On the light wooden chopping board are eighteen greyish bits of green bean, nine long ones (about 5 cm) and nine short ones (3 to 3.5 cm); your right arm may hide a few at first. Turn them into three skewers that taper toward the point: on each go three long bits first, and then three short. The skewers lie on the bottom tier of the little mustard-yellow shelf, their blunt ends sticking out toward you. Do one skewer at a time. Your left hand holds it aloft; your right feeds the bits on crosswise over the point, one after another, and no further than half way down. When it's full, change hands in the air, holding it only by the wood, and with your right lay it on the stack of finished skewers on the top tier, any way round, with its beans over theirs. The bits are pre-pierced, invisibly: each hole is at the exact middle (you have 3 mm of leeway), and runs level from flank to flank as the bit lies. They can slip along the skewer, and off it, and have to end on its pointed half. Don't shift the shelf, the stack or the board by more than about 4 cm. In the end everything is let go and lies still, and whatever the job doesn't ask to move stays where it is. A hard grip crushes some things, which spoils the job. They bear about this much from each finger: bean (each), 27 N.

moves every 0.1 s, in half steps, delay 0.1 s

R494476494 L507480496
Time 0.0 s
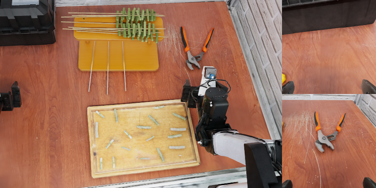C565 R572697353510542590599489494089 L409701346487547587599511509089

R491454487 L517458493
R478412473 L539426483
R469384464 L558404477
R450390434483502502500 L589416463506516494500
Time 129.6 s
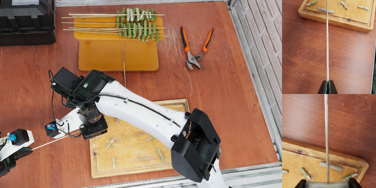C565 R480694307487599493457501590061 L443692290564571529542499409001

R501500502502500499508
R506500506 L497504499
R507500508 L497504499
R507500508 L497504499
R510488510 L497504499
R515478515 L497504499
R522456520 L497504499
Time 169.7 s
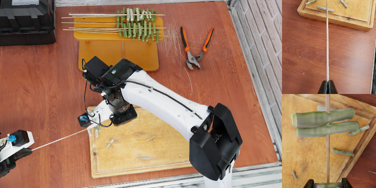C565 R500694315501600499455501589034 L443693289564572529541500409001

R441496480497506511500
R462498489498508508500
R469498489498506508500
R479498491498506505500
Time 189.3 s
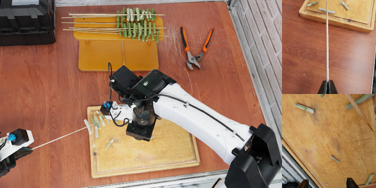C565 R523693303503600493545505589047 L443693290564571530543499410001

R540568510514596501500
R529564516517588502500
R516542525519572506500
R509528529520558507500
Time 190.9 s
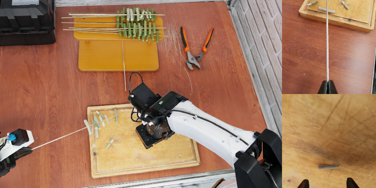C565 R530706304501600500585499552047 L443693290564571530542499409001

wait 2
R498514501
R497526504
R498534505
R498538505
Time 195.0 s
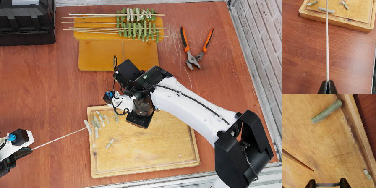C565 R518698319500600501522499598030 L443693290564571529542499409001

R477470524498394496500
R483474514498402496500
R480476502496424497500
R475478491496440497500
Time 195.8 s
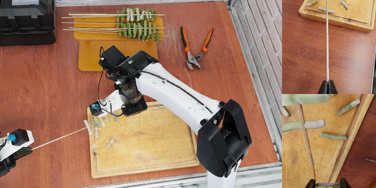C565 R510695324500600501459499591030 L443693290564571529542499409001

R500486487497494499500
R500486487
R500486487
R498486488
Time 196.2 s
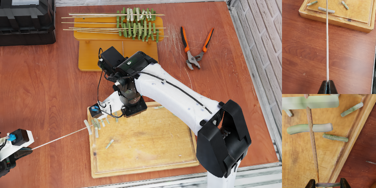C565 R511695324501600500459500591030 L443693290564571529542499409001

R497486490
R496488493
R498492496
R499494498
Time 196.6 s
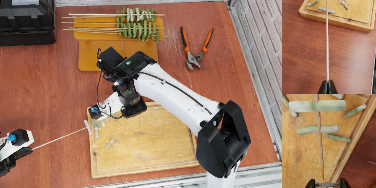C565 R511694322501600499457501590030 L443693290564571529542499409001

R499496498
R497496499
R497496499
R497496499
R497496499
R498496501
R498496501
R498496501
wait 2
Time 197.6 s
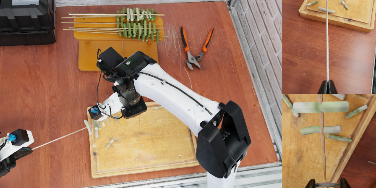C565 R511694322501600499457501590030 L443693290564571529542499409001

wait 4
R497500499
R495498498
R496498500
R496498500
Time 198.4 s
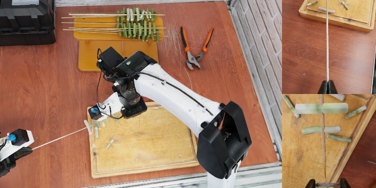C565 R510693322501600499457501590030 L443693290564571529542499409001

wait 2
R496498502
R496496500
R496498500
hold
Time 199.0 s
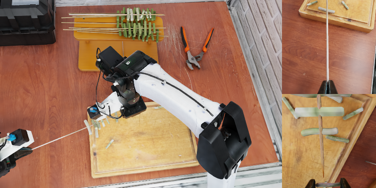C565 R509692322500600500457499590030 L443693290564571529542499409001

R503504496
R504504498
R504504498
R504504498
R504504498
R504504498
R502504499
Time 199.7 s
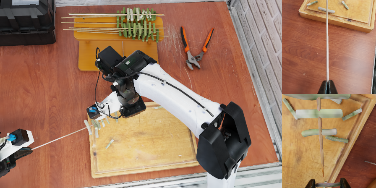C565 R509692322500600500457500590030 L443693290564571529542499409001

R502504499
R500504500
R500506500
R500506500
R500506500
R500506500
R500504500
hold
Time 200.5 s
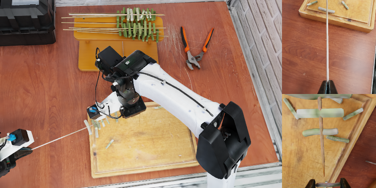C565 R509693322501600499457501590030 L443693290564571529542499409001

hold
hold
hold
R500502500
R499502498
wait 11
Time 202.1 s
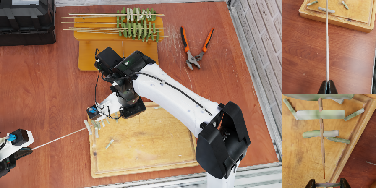C565 R509693322501600499457501590030 L443693290564571529542499409001

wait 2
R497500495
R493500490
R489500488
R486498487
R487496489
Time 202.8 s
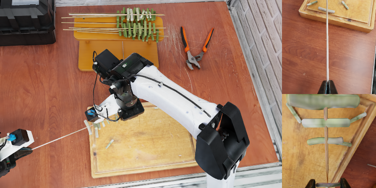C565 R508693320501600499457501590030 L443693290564571529542499409001

R487496489
R484498491
R477498487
R464498483498500505500
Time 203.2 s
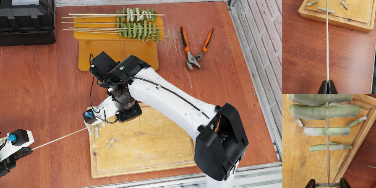C565 R506693318501600500457501590030 L443693289564571529542499409001

R453498485497500506500
R449496487498500508500 L497498504
R448494485498500508500 L500498504
R465494490497502506500 L500498504
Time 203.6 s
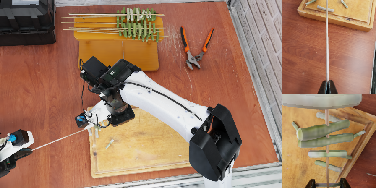C565 R500694316500600499456501590030 L443693289564572529542499409001

R473494496498502505500 L500496504
R484494500 L499498503
R488494500
R489494501 L501496502
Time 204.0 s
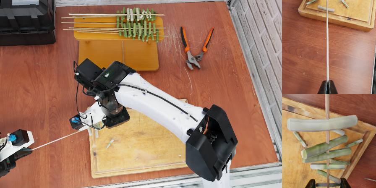C565 R498694315499600499457501590030 L443693289563572529542500409001

R489494501 L503496501
R491494500 L503496501
R491494500
R493494499
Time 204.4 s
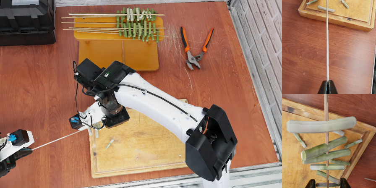C565 R498694315499600499457500590030 L443693289564571529542500409001

R494496501
R496496500
R496498500
hold
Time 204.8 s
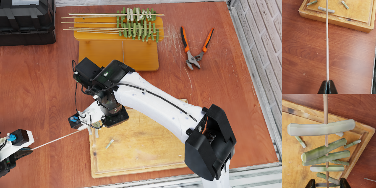C565 R497693315499600499457501590030 L443693290564571529542500409001

hold
hold
hold
hold
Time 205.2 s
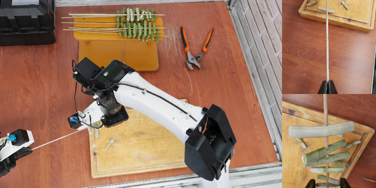C565 R497693315498600498457501590030 L443693290564571529542499409001

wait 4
R501500502500500500521
R501500502500500500521
R503500501500500500512
hold
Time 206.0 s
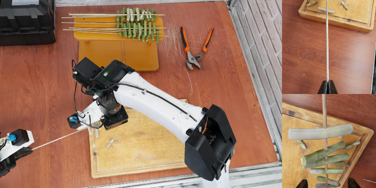C565 R497693315497600498457500590050 L443693289564571529542499409001

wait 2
R509500504
R514500508
R519502510492502515500
R522506506485500531500
R527504508475500555500
R518488508472498574500
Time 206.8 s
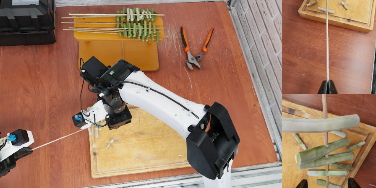C565 R501698315490599490459505591050 L443693289564571529542499409001

R499476507488490591500
R485474506504482596500
R474472503524476599500
R464464508537474601500
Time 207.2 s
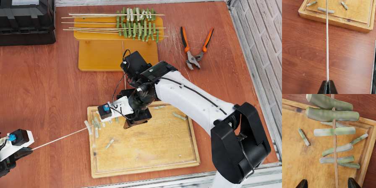C565 R506700315449584483458494591050 L443693289564571529542499409001

R465460515543476595500
R469456522543478588500
R469454523539482572500
R474454519535484561500
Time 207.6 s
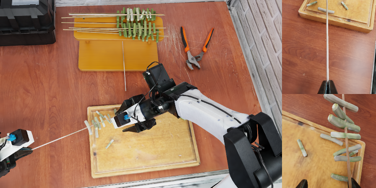C565 R503700315424563488459467585050 L443693289564571529542499409001

R478454514528488544500
R487460509523492533500
R493466508517494523500
R497472504511496517500
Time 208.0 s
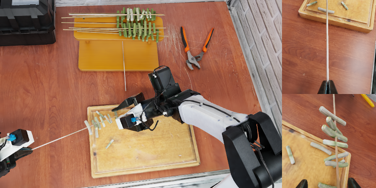C565 R501698317417554489461456581050 L443693289564571529542499409001

R501476502508498511500
R503480501507498508500
R502486499506500506500
R502492499
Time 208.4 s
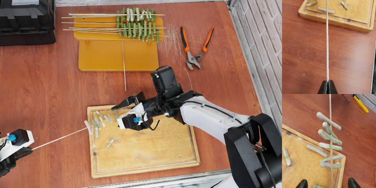C565 R501695317414551490462452579050 L443693289564571529542499409001

hold
hold
hold
hold
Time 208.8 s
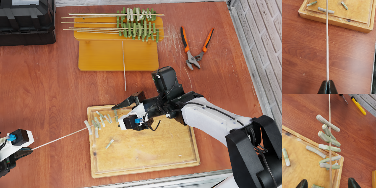C565 R501695317414550491463450579050 L443693289564571529542499409001

R501500502497500499460
R501500502497500499460
R500500500499500498468
R499500498499500498488
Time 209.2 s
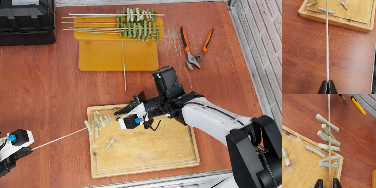C565 R501694317414550491463450579002 L443693289564571529542499409001

hold
hold
hold
hold
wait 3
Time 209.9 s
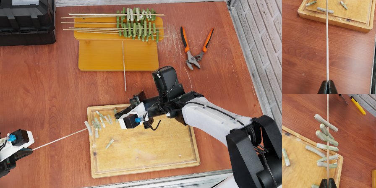C565 R501694317414550491463451579001 L443693289564571529542499409001

hold
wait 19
L498500501501500502527
L500500500500500500527
L500500500500500500519
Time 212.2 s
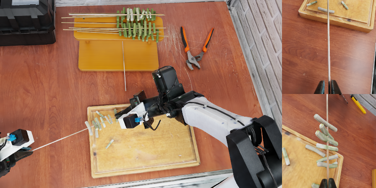C565 R502695317415552492463452579001 L443693290564571530542500409027

R497496499 L503502496
R496494497498498505500 L503500496
R496494497498498505500 L503500496
R496494497498498505500 L490494490
R496494497498498505500 L478488485
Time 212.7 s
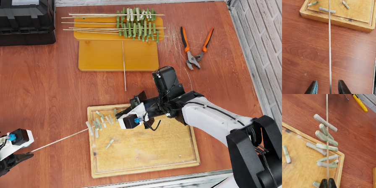C565 R502695317415552492463452579001 L442693290564571530542500409027

R508492519 L463476477
R521490539499502503500 L459470467499506498500
R543482575499508503500 L468472463499510498500
R562480596497510499500 L482478459498514496500
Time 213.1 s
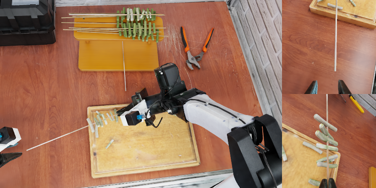C565 R505692326413550496467449579001 L433688289561572534548501412027

R565462606495514498500 L499486464498516496500
R560444606492516498500 L504490470498514496500
R547424595490518499500 L510492476498512496500
R540412590488518500500 L510494481498508496500
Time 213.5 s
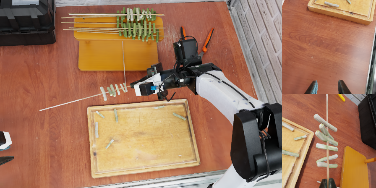C565 R513681345413549506475445580001 L432687287562572532544501410027

R536410587484520500500 L509496484495506496500
R535412590481524499500 L508498486495504496500
R543430600478528498500 L509498488495504496500
R549450610476530497500 L508498489495502496500
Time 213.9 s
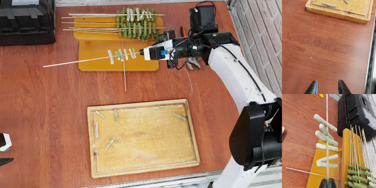C565 R518662362413546517484442580001 L432687286563572531543501410027

R551490611476530497500 L506498490
R553524606475530496500 L505498493
R547548582475526496500 L504500495
R539548572479522495500
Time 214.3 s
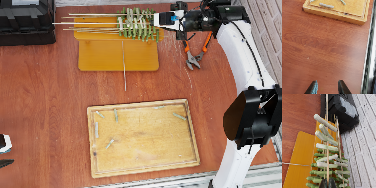C565 R525657380415546525495446584001 L433687285564571529542499409027

R531538554485518494500
R527528545488514495500
R522524531490512494500
R519524526491510496500
